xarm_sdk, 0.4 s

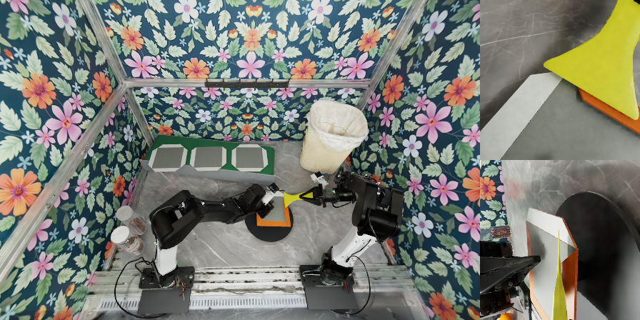R 281 -248 121, 18 88 -45, -1 -45 -89, 7. L 274 -113 93, 43 -70 -57, -85 -52 0, 0. Camera -146 42 898, 64 -2 -77, -2 -100 1
right.set_servo_cartesian([281.5, -248.3, 121.1, -116.7, -4.0, -9.8])
right.set_gripper_position(65)
left.set_servo_cartesian([274.1, -113.5, 93.4, 179.8, -55.3, -58.4])
left.set_gripper_position(0)

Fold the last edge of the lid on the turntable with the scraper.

right.set_servo_cartesian([283.9, -250.9, 119.3, -117.8, -6.5, -9.1])
right.set_gripper_position(0)
left.set_servo_cartesian([244.6, -96.0, 140.7, 179.9, -63.8, -58.8])
